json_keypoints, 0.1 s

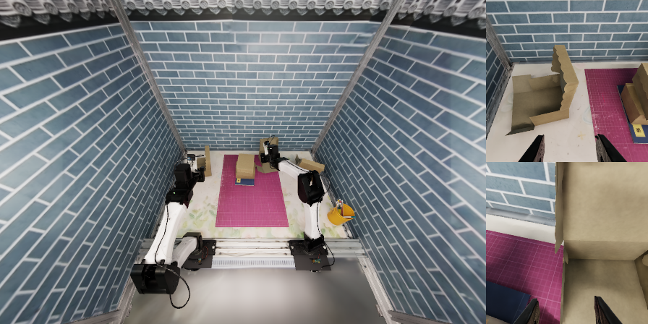R 583 -108 127, 80 20 -57, 24 -97 1, 47. L 336 302 281, 91 -2 -42, -2 -100 0, 46. Camera -123 62 884, 64 -1 -76, 0 -100 1
{"right": {"points": [487.8, -131.6, 195.6, 575.2, -75.9, 126.6, 591.4, -140.5, 127.1]}, "left": {"points": [227.8, 304.3, 332.4, 335.8, 269.1, 281.5, 337.1, 335.1, 281.4]}}

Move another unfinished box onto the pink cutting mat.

{"right": {"points": [496.8, -120.5, 178.7, 586.2, -69.2, 109.0, 599.3, -133.5, 109.3]}, "left": {"points": [229.4, 304.9, 331.7, 338.0, 271.1, 281.2, 338.4, 336.9, 280.9]}}
